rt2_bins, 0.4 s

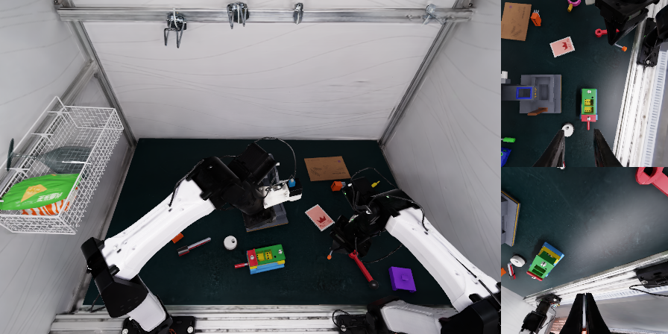R 178 -193 155, -2 32 -95, -64 -73 -23, 2. L 213 -1 286, 14 -49 -86, -98 -20 -5, 33. Camera -121 56 877, 64 -1 -77, -1 -100 1

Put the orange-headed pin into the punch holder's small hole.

0 146 128 143 151 140 89 255 126 113 121 129 126 129 165
